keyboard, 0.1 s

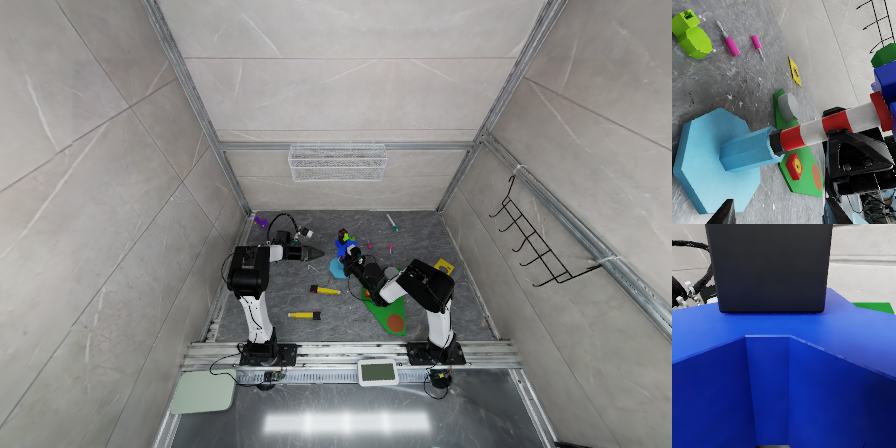R 33 768 484, -60 1 80, 80 0 60, 20. L -68 798 496, 97 20 9, 22 -86 -45, 48. Camera 910, 0 76 65, 100 0 0

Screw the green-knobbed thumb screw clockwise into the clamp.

R> f1 x20 L> x1
